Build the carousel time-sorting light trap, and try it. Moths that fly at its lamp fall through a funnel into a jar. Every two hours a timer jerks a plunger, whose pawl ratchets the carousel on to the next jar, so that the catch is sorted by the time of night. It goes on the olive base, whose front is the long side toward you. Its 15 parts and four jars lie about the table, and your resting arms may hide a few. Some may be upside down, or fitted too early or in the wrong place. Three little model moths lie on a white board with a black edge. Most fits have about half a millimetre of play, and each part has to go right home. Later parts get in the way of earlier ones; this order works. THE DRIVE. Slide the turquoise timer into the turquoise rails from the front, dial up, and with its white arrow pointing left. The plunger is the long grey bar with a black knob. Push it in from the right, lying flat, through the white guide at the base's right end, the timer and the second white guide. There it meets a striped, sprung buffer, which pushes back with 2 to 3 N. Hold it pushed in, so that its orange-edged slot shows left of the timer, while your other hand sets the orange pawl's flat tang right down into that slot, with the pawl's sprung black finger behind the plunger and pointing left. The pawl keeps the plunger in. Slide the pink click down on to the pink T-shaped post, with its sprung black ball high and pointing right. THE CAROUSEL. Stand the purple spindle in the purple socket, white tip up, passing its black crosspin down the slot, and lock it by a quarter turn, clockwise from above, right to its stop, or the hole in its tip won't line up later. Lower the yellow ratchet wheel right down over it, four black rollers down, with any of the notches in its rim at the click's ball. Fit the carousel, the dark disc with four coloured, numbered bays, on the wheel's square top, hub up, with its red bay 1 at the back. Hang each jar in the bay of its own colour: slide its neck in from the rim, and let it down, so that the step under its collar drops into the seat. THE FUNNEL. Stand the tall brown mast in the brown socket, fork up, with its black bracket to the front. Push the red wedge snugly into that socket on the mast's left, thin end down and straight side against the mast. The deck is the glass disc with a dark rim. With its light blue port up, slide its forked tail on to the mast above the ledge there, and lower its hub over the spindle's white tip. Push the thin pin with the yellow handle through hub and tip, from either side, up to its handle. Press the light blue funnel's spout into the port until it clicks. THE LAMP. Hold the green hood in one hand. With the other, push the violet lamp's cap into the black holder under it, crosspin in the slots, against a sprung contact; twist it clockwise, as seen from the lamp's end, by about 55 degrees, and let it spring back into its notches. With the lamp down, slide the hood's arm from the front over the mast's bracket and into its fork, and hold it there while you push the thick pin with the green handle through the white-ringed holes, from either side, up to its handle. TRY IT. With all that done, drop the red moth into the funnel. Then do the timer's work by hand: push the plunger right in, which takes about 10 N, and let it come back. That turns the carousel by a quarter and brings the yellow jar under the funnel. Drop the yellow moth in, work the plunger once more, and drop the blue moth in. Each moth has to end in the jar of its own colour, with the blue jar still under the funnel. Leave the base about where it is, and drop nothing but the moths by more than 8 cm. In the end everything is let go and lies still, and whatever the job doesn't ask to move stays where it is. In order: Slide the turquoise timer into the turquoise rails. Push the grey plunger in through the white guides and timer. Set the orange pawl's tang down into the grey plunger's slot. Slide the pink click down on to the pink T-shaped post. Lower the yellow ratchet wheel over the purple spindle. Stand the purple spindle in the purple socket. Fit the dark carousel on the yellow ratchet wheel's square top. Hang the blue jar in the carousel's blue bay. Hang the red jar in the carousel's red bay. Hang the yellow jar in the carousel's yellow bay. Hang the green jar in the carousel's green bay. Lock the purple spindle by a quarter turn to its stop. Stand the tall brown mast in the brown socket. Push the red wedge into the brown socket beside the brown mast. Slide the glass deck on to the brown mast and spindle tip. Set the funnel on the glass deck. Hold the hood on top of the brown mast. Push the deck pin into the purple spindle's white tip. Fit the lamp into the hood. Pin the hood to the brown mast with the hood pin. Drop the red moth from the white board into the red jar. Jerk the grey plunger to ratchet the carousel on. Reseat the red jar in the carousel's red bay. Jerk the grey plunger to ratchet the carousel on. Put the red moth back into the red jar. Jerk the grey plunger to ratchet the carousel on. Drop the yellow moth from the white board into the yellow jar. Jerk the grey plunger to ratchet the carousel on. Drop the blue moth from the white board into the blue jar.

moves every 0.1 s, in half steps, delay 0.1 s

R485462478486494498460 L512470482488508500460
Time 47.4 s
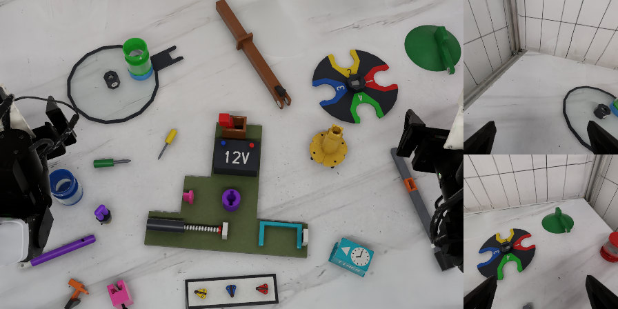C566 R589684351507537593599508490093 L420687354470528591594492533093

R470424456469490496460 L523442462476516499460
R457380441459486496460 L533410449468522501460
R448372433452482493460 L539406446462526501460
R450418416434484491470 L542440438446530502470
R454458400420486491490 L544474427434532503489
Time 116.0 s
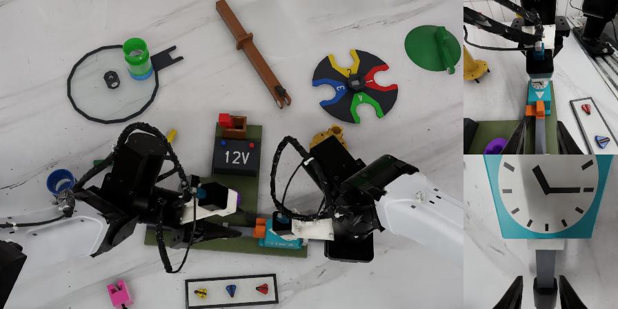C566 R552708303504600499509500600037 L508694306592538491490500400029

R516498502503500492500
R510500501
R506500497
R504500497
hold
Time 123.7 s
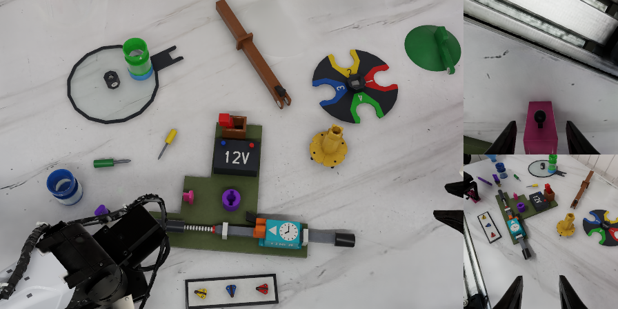C566 R575660304432561541552501585037 L460708282499600498408498461049

L500498502500498498460
L500498500500498498469
L502498500500500500475
L502498500500500500475
L502498500500500498475
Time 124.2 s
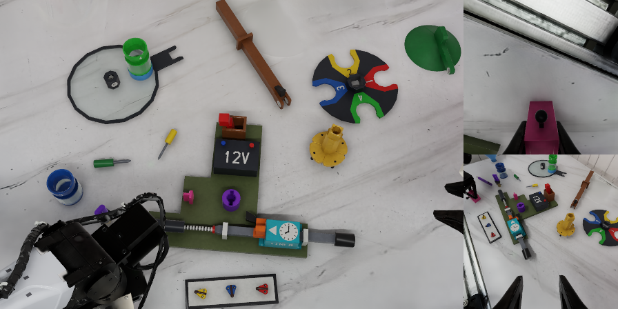C566 R575660304432561541552501585037 L460708282500600498408499460025

L502498500
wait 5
L502460500
L502420502500498500490
L517410522498482500490
L523426535494466503490
L524460541489452508490
L527478545489444508490
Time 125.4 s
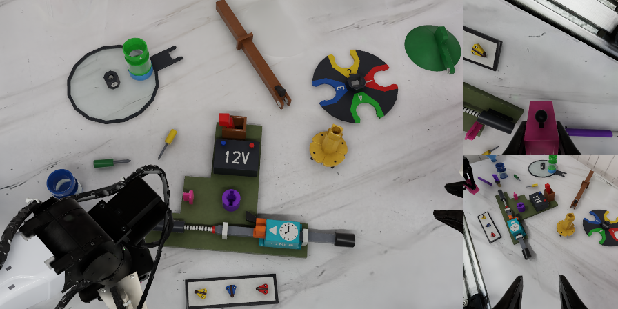C566 R575660304432561541552501585037 L466693289503600500413503450025

L531482550491442505490
L536482556494440503490
L539484559494438503490
L541488559494438503490
L541492559494438503490
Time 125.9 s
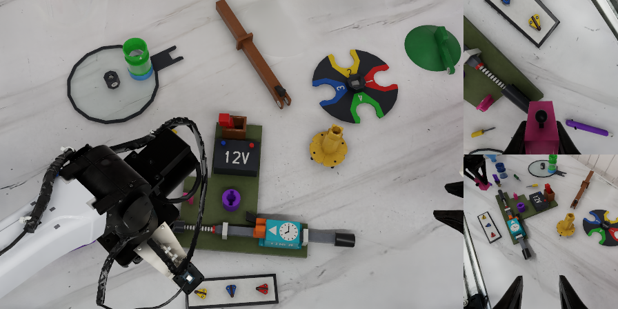C566 R575660304432561541552501585037 L475689302503600499435501424025

L539496559494438503490
L539500559494436503490
L539502559494436503490
L539504559494438503490
L536506554494442503490
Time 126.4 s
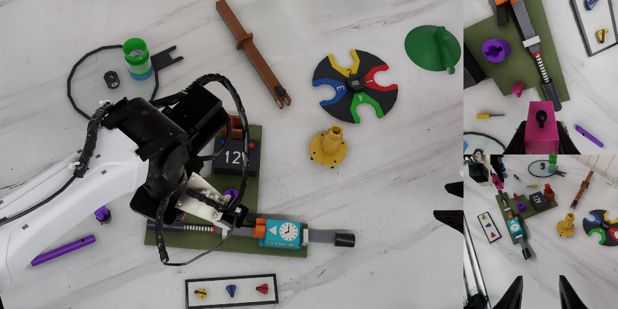C566 R575660304432561541552501585037 L485687315504600500466501406025

L526508539494454503490
L516522526494462503490
L508530517494470503490
L508534515494476503490
L508534515498484502490
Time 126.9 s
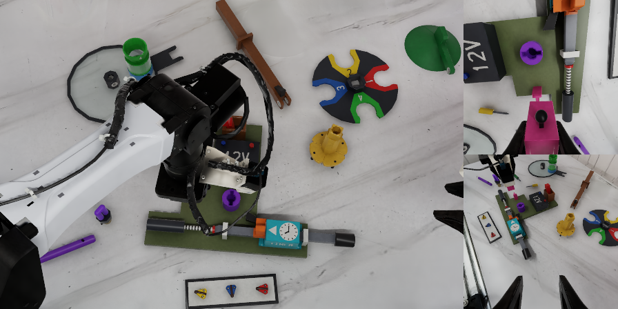C566 R575660304432561541552501585037 L489689320503600498487498401025

L508530515500490500490
L508528513502492500490
L503534510
L501538506
L498542502
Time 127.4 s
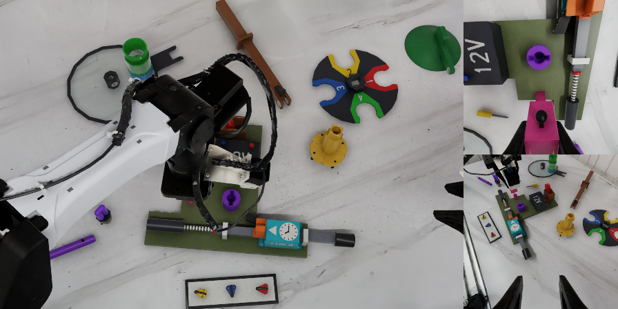C566 R575660304432561541552501585037 L490692321504600499491500400025

L499538504
L499532504
L499528504
L498524502
L496524503
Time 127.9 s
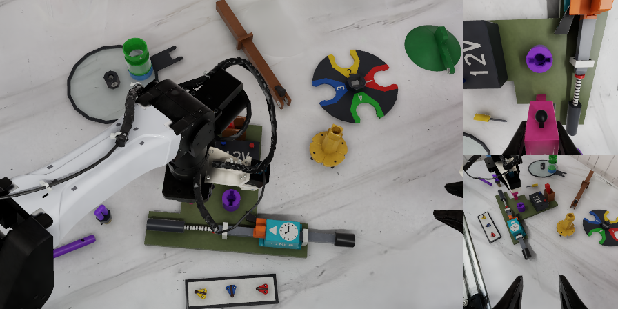C566 R575660304432561541552501585037 L491693322505600500491500400025

L496524501
L496524501
L496522501
L498512502
L500504502
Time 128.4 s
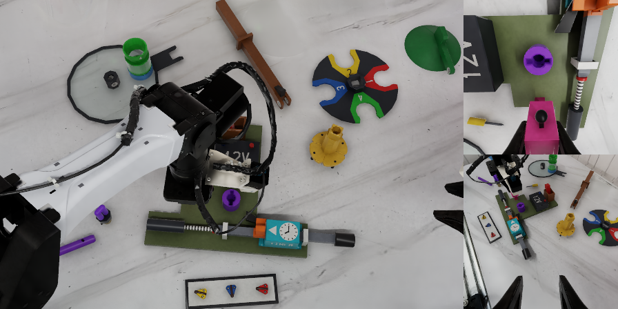C566 R575660304432561541552501585037 L490697321503600498492498400025

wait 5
L498500500
hold
L498502500
hold
L498504500
hold
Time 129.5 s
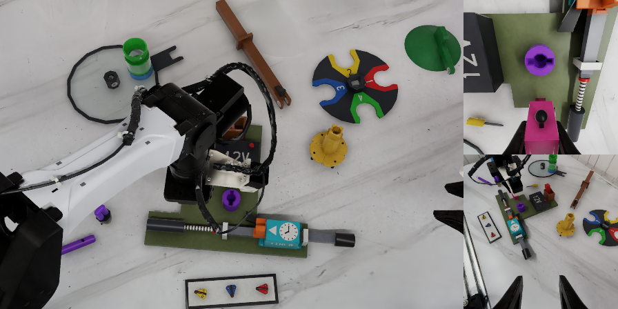C566 R575660304432561541552501585037 L490697322503600498492499400025

hold
L500502502
hold
L500504502
hold
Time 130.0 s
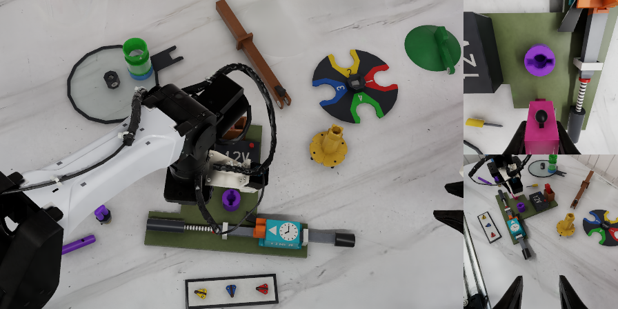C566 R575660304432561541552501585037 L490697322503600499492499400025

L498504500
hold
L498504500
hold
L498502502
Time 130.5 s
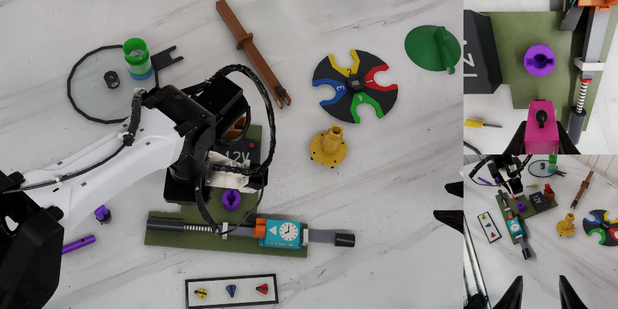C566 R575660304432561541552501585037 L490698322503600499493499400025

L498502502
L498504502
L500504500
L500504500
L500504500
L500504500
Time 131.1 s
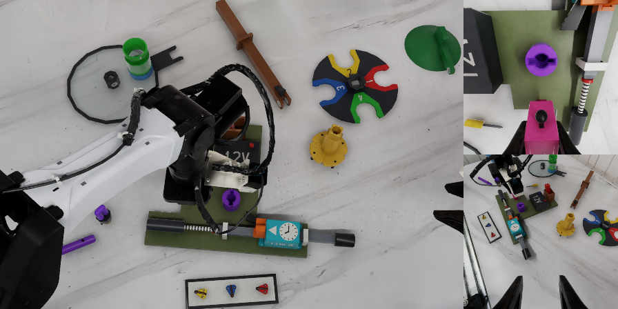C566 R575660304432561541552501585037 L490698322503600499493499400025

L498506500
L500512500
L500516500
L500514502
L502514502
L502514502
L500514500
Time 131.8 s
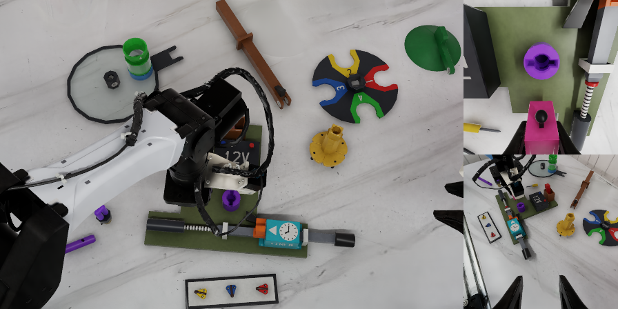C566 R575660304432561541552501585037 L490701322503600499493499400025

L502516502
L502518502
L502518502
L502518502
L502516502
